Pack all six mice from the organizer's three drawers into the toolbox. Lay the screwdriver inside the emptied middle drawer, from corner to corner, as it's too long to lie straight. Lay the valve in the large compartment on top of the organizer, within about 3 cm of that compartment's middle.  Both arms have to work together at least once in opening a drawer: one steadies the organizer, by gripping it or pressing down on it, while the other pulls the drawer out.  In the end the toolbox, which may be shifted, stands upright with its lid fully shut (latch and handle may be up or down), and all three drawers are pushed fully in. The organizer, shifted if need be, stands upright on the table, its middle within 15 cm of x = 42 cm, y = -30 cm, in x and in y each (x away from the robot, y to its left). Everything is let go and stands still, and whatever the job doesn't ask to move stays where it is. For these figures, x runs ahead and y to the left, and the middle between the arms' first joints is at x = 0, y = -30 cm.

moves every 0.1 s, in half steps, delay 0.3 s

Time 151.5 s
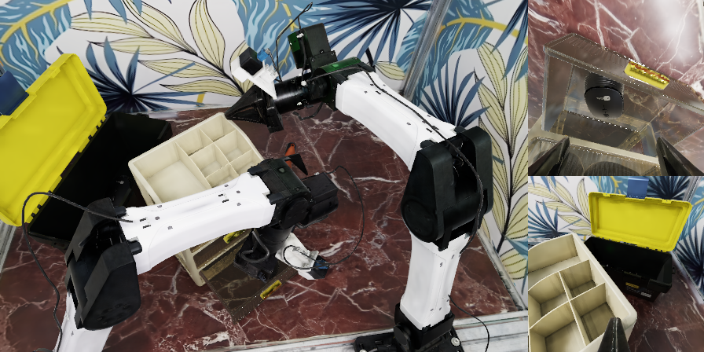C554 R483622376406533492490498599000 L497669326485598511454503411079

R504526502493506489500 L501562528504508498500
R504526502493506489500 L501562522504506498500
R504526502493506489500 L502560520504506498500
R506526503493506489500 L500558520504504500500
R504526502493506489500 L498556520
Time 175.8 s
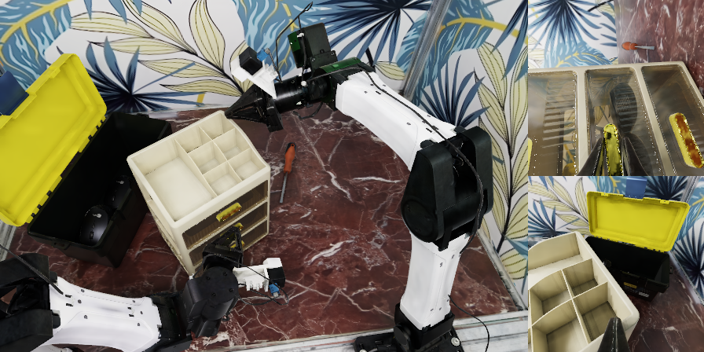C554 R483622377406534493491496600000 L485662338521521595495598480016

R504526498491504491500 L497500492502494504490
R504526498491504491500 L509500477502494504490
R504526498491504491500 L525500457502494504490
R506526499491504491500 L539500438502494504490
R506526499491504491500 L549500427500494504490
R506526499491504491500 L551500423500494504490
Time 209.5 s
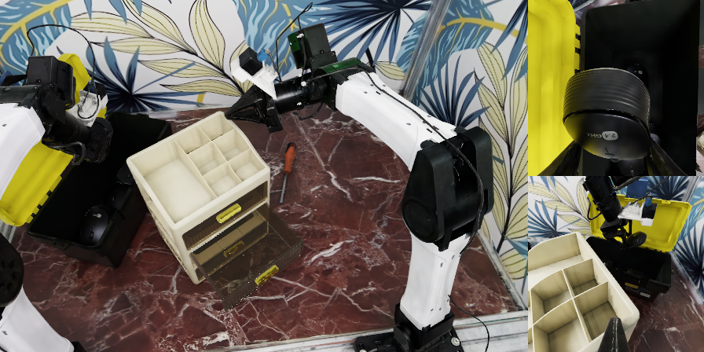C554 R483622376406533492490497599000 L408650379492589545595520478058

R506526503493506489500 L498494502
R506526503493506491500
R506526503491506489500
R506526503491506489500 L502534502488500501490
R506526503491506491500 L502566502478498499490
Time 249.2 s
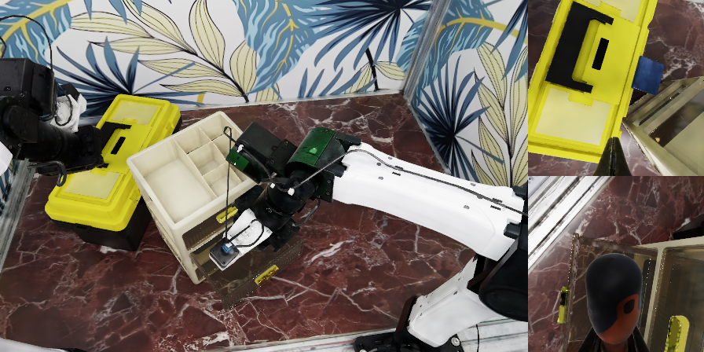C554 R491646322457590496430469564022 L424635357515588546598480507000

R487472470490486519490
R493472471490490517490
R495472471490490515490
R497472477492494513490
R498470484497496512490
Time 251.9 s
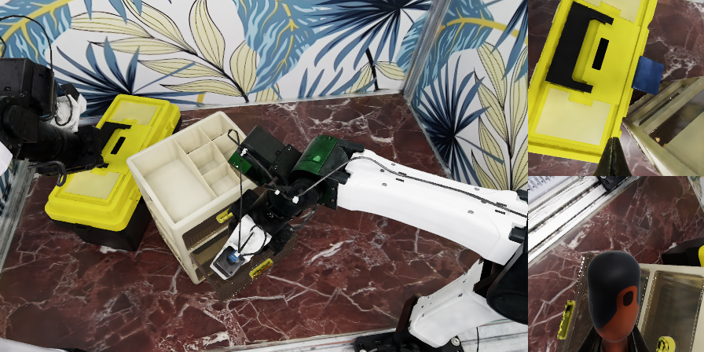C554 R487646319448585491426461555022 L424635357515588546598480507000

R491554525531492491490
R489546525531492495490
R489542525530494497490
R489536525527492497490
R492534521525490497490
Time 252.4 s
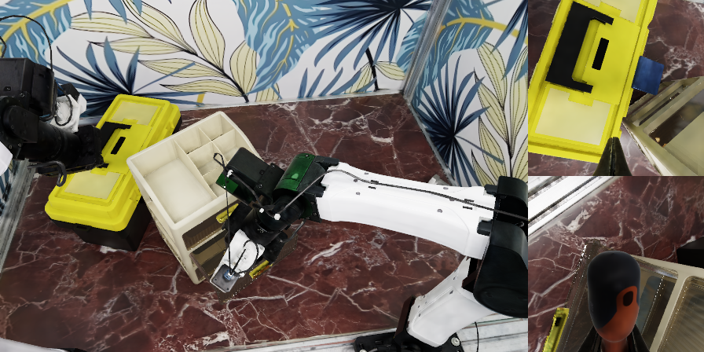C554 R487657322457590499420462547022 L424635357515588546598480507000

R500538514519488490490
R505538511517484490490
R505532511517482488490
R509530509520478486490
R509526505514482487490
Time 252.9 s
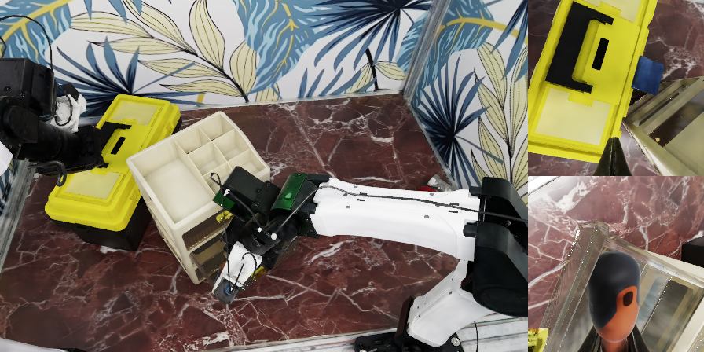C554 R486664324459591509417458538022 L424635357515588546598480507000

R510522503509488489490
R510518501505492491514
R510516501503494492511
R510516499501496492509
R510516497501496492500
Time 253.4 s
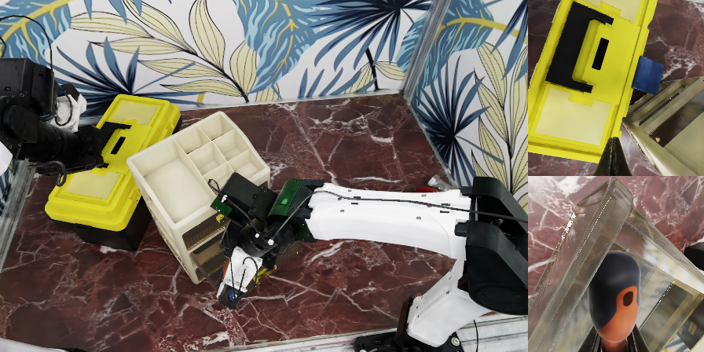C554 R486666326460591514413458527023 L424635357515588546598480507000

R510516497499498492500
R510514497499498492500
R510512497499498494500
R511512495497500494500
R511510495497500494500
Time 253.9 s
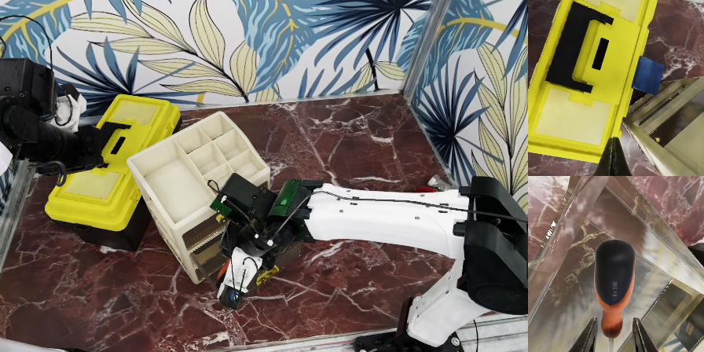C554 R486667326460591515413458525032 L424635357515588546598480507000

R511510495497500494500
R509508495
R508506497
R506502497
R504500498
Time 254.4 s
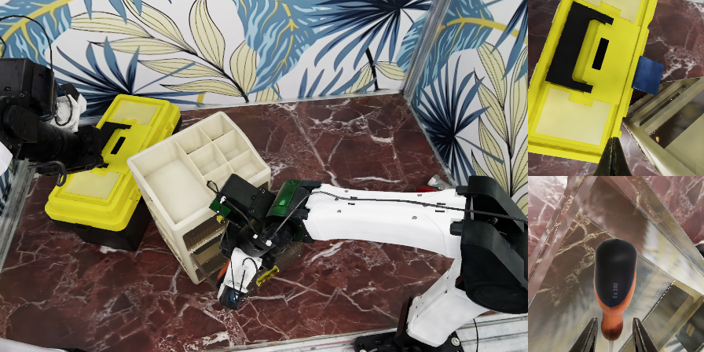C554 R486667326461591515412458525032 L424635357515588546598480507000

R504498498
hold
hold
hold
R498496500
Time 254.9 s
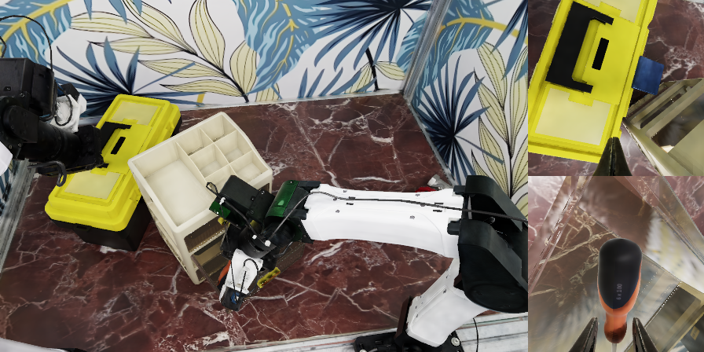C554 R487668326463592514412461525032 L424635357515588546598480507000

R498496502
R498496502
R498496502
R498496502
R500480500
R502462500
R504444498
R506430497
R504410498503502510500
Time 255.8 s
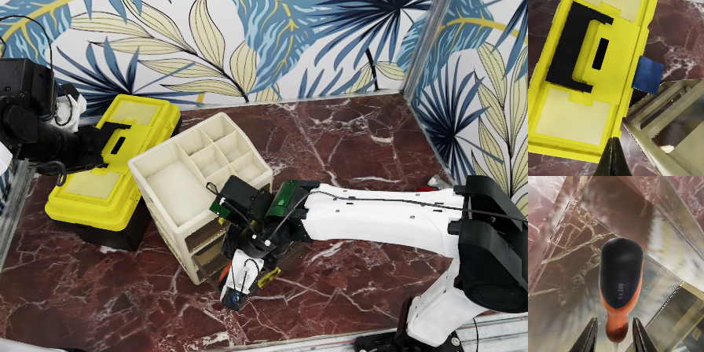C554 R487668325464592513411462525032 L424635357515588546598480507000

R502392500504504515500
R520386502503522523500 L515502472495506506500
R542388503501538526500 L533504443493510511500
R567404516495562528500 L553510405490520519500
R577420533491578529500 L562512382489526525500
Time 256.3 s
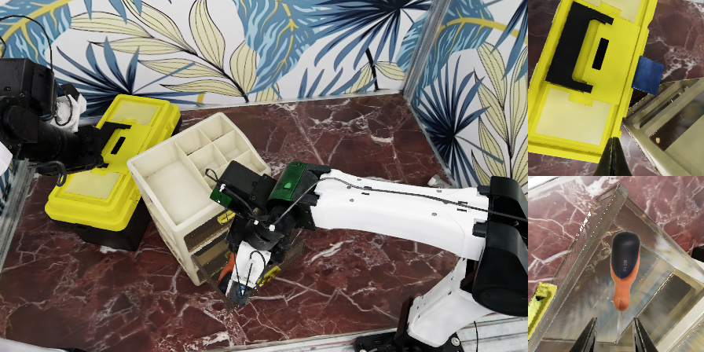C554 R491658324468594512410466526032 L424635357515588546598480507000

R576442553489590529500 L563516374488532531500
R572462559485592526500 L558520376488536535500
R565474562485594526500 L560526382492546537500
R561478565487594529500 L557530386493550540500
R559478567490594531500 L558530398499554540500
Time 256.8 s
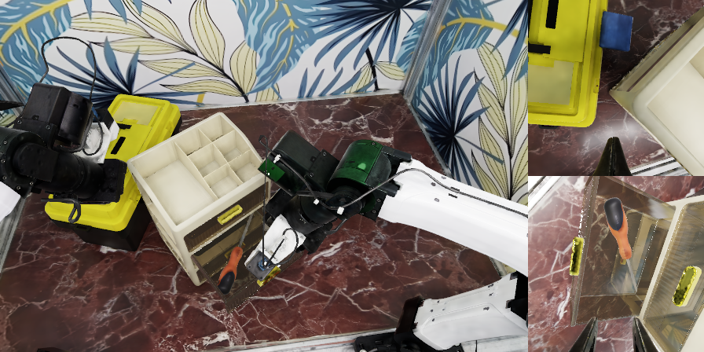C554 R507643326464591520431459559032 L439635338514590540599491486000

R559476569492594533500 L556528412503554541500
R556476571494594534500 L561532426508554539500
R554478573496594534500 L566532437512552540500
R554478575498592534500 L585542447517550544500
R556478577502592536500 L604548454523550545500
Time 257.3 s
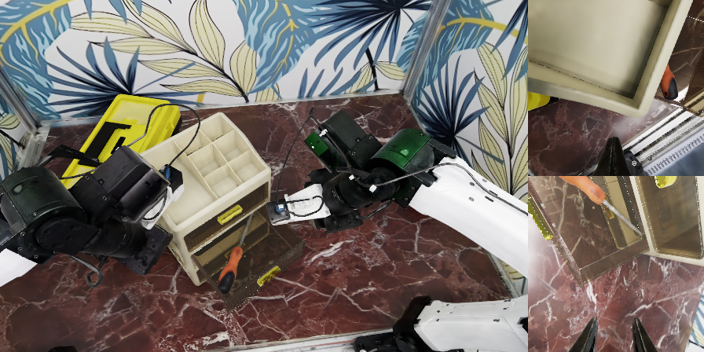C554 R523642336470591530480464591032 L457639315512593534582509444000

R557476579506592537500 L615552465531540544500
R555474583508592537500 L626544476536534536500
R554470589512592538500 L624540492541522529500
R556470593514592538500 L618540503541516525500
R559470599516592538500 L607552518545508527500
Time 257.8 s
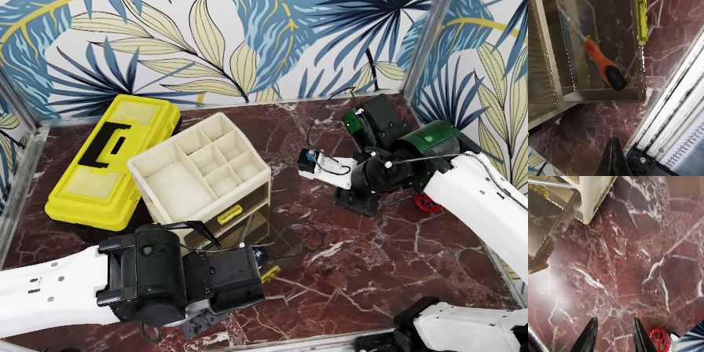C554 R539643347481591537544474586032 L480651299499592540543536417000

R561470602518592538500 L602562528547506530500
R561464604522590539500 L575562549549500532500
R560458606526588537500 L549556566550498534500
R549454598529574531500 L510528574543496527500
R538452591531560528500 L486506573534496522500
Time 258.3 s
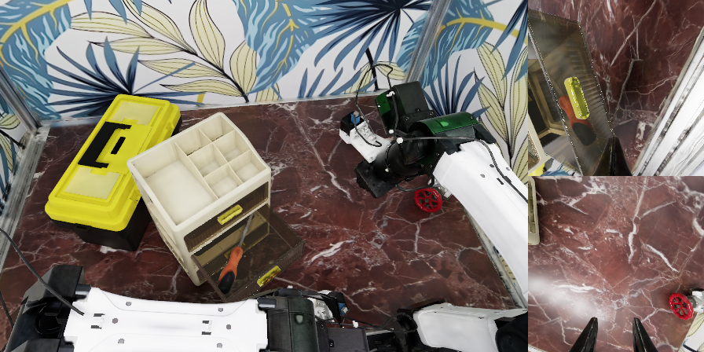C554 R553646357491591540587488547032 L503665300486580559525560424000

R520452573530538520500 L466490569524496515500
R509452561529524513500 L461490562517498512500
R502450553529512507500 L457492556513502510500
R500452550530508505500 L462482554509504505500
R501454548528506505500 L458476566510504501500
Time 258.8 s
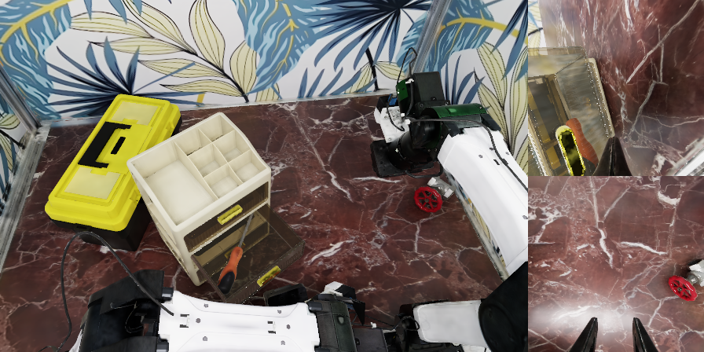C554 R560646364495590543599498516032 L503671310477568569521573435000

R501454548528506505500 L451478575510504501500
R501458544526506503500 L444482584510504503500
R498468534522504502500 L444482586509506505500
R499478524516502502500 L453482575509506505500
R500484516510500499500 L462482564511508505500
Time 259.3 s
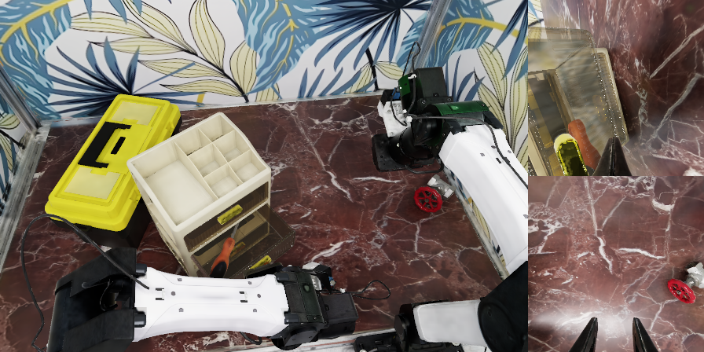C554 R560643367495588547599499513032 L494671320476568569521573436000

R501490508506500499500 L474482549511506505500
R502494502 L479484542511506505500
L482484538509504505500
L480486536509502505500
L485484528509502505500
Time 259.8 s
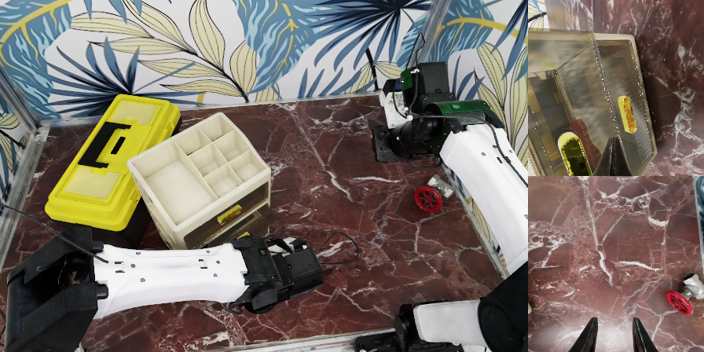C554 R560641371494584554599499511032 L485671332476568570521574436000

L488484519509502505500
L491484511507502505500
L491486511507500505500
L491486511508498503500
L491486509508498503500
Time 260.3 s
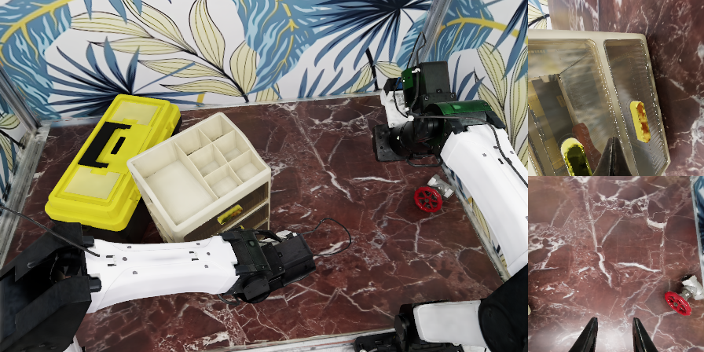C554 R560640371495584554599499511032 L484671336477567571519574436000

L491486509508498503500
L491488507506498503500
L493490505506498503500
L493490505506498503500
L493492505
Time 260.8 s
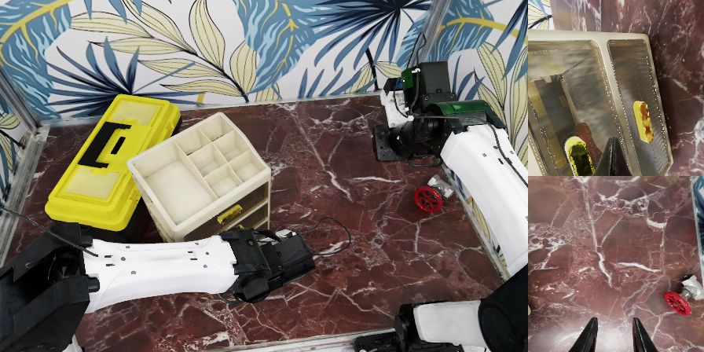C554 R560640371495584554599499511032 L483670336477566571519575436000

L493492505
L494494503
L496496502
L496498502
hold
hold
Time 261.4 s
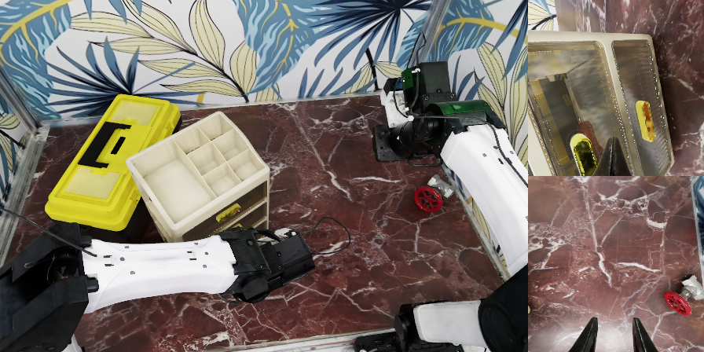C554 R560640371495584554599499511032 L483669337477564573518577438000

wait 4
R521510508494514499500 L512498479
R547522515488528497500 L525492461
R584538526480550496513 L531484437495506491500
R609554535473564493513 L535484419488512481500
R625564536469574492523 L499480403478516463500
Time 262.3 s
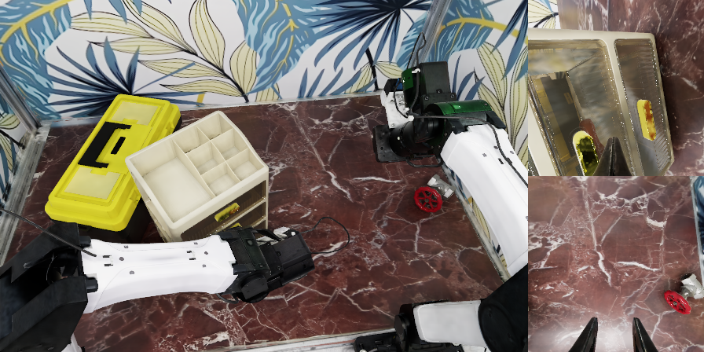C554 R561640371496584554600498509032 L482668336475563573519577440000

R629566535469578490516 L464472395468516448500
R631568531471578487520 L429468399461514439500
R630568527472578485513 L426468409457512433500
R615570517474570483507 L420478426459504435500
R602572510474564483500 L414484440460498441500
